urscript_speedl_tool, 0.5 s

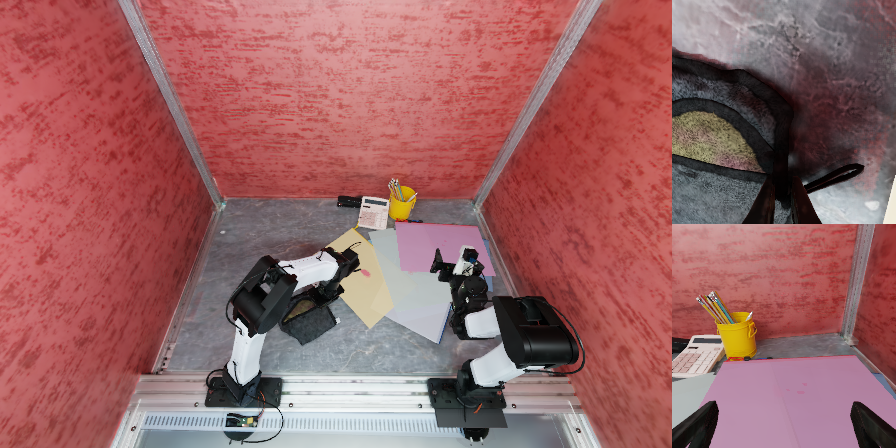R 385 749 493, 11 4 99, 99 3 -11, 91. L -39 879 384, -19 98 -2, 78 16 60, 9. Camera 897, 1 77 64, 100 -1 0

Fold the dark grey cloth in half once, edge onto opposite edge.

speedl(in_tool([0.000, 0.000, 0.000, 0.00, 0.00, 0.00]), a=5) # right
rq_move(0) # right
speedl(in_tool([0.008, -0.042, -0.083, -0.28, 0.01, -0.02]), a=5) # left
rq_move(255) # left
